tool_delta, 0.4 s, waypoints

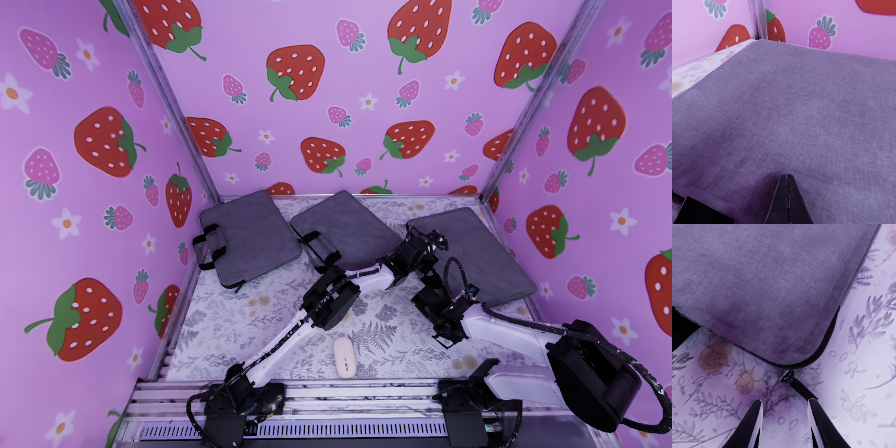R 346 837 331, 45 78 44, 71 -2 -70, 33. L 331 829 557, 74 38 56, 60 0 -80, 0. Camera 879, -1 77 64, 100 1 0

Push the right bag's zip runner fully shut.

R492502520500502501501 L489500503500497499500
